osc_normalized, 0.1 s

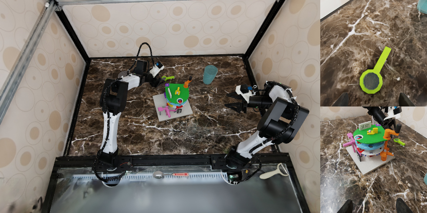R 274 -294 179, 33 87 -38, 94 -35 0, 58. L 529 49 42, 42 -69 -59, -85 -53 2, 65. Camera -150 43 923, 47 1 -88, -2 -100 -2

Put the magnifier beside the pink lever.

[0.000, 0.000, 0.000, 0.000, 0.000, 0.000, -0.25, 0.010, -0.014, -0.015, 0.000, 0.000, 0.000, -0.39]
